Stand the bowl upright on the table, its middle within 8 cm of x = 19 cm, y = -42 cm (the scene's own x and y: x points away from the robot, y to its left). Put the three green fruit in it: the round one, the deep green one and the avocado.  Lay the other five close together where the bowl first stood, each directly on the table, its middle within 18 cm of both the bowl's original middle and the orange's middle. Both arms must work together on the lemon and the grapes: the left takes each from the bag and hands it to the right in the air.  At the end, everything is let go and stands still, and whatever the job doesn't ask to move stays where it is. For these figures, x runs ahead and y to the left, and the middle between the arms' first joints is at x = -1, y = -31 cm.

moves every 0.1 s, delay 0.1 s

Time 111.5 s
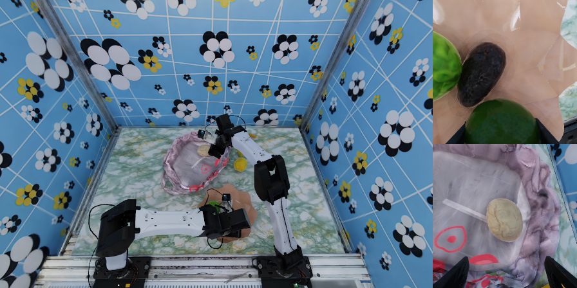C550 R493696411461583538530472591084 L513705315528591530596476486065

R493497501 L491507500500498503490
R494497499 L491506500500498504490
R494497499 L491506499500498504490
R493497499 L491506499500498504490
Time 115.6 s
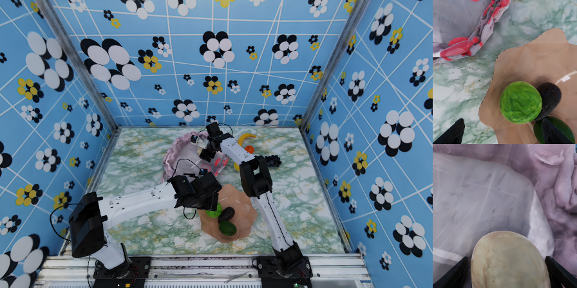C550 R481716420458582538534476591084 L485692339516594531598489483085

R500499501500500499460 L473491524499510502500
R501501500499500499460 L473490524499510502500
R501501499499500500460 L474489525499510501500
R502501497499500500460 L476487527500510501500
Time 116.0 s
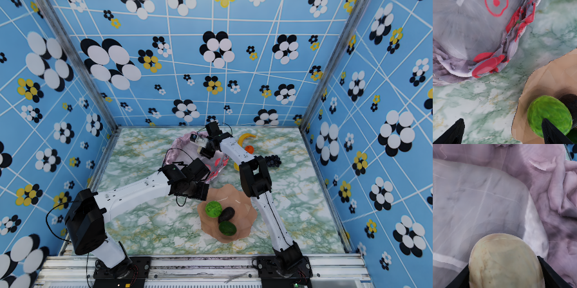C550 R481716421458582539534474590063 L474693348512595529597494479085

R502501497499499500460 L479485529501510500500
R501501497499499500460 L480485530501510500500
R501496498 L480489529500510501500
R501491498 L479493529499509501500
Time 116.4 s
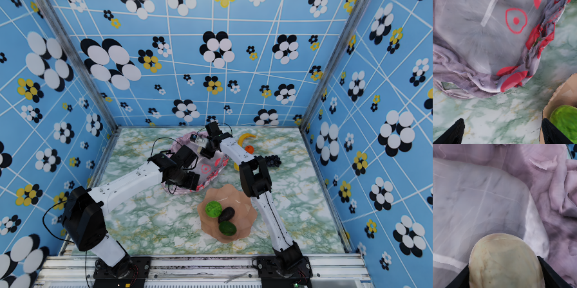C550 R481716421458582539534475590063 L465690359512595529597496474085

R502477497 L479494529499509501500
R503463496 L479493530499509501500
R505454495 L483491527500509501500
R506450495 L487491522500509500500
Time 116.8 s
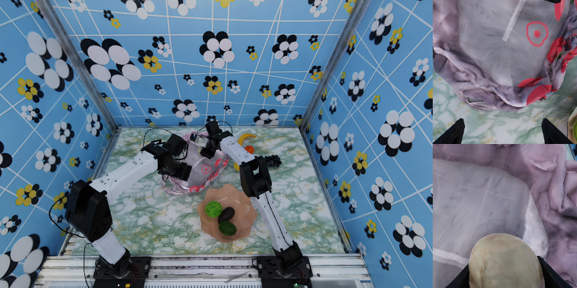C550 R482713420460584537534477591063 L456689369509596528596500471085

R507450493 L490492516500508500500
R504447495504499502490 L493493512500507499500
R503447498505499503490 L496494510500506499500
R503452499505499503490 L498494509500505498500
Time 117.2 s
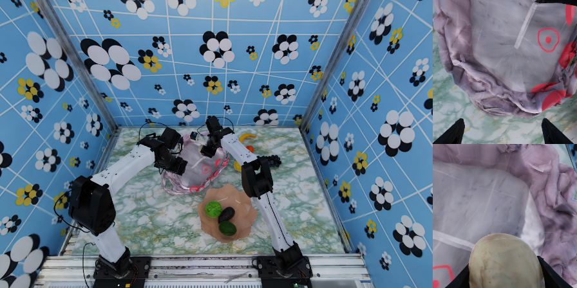C550 R483707417461585535534478592063 L452689374508596527594502466085

R503457499505499503490 L499494508500504498500
R504461499504499502490 L499493507500503497500
R503461500505499503490 L500493507500503497500
R503460501505499503490 L500493507500502497500
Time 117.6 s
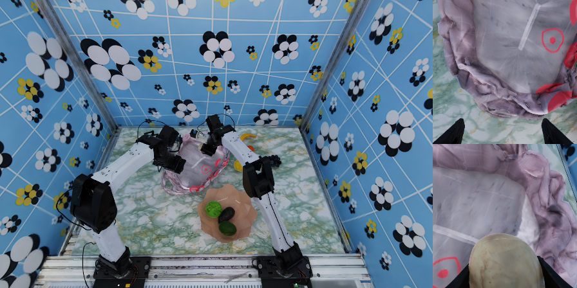C550 R484703416461585534534479592063 L450689376508596527593502464085

R504460501505499503490 L500494507500502497500
R504462501505499503490 L501494505501502497500
R503464502505499503490 L502494503501502497500
R502466503505499503490 L503494503501502497500
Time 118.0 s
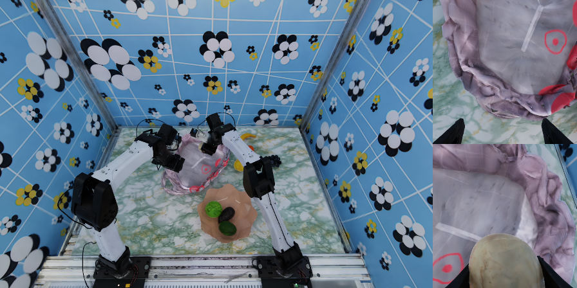C550 R484701415461586534534479592063 L449689377508596527593502464085

R502467503506499503490 L504494502501502497500
R502469503506499503490 L504494502501501497500
R502472503505499503490 L503494502
R502476502504499503490 L502495502
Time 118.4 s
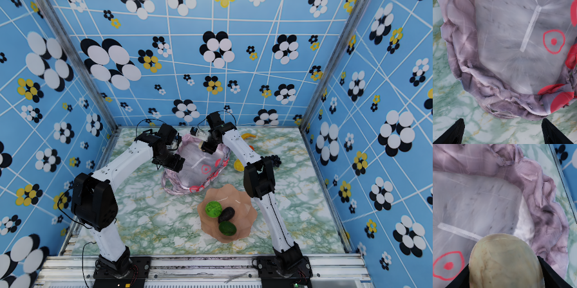C550 R485697416460584536534477591063 L450688377509596527593501463085

R501485502503499502490 L501496502
R499494501 L501497501
R498500500 L501498501
R498501500
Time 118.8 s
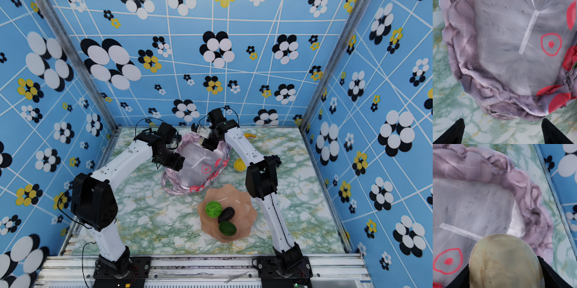C550 R485693416459583538534475591063 L450687378510596527593501463085

R498501500
R498501500
R498501500
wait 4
R506500502
R512499503500502500490
R524497505500503500490
R538495507500505500490
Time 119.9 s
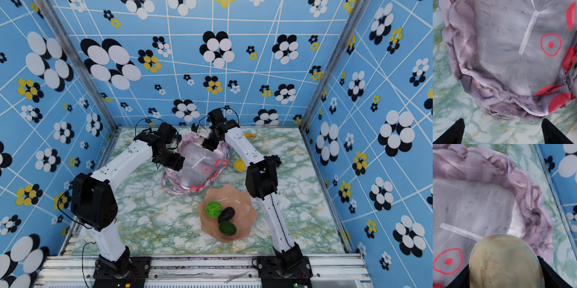C550 R487694416459583537534476591063 L450687378510596527593501463085

R546490509501507500490
R548487511502507500490
R544487510502506501490
R541491508501505501490
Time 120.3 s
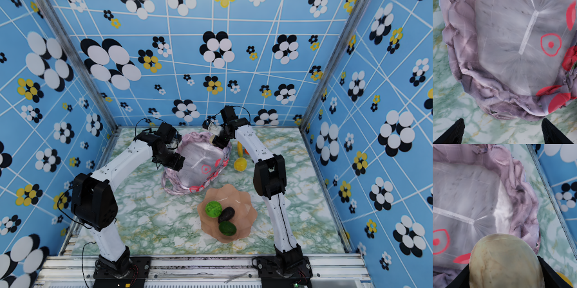C550 R502690420462583541542475587063 L450687378510596527593501463085

R541496506500505500490
R542497505500506500490
R543497505500506500490
R543496506500507500490
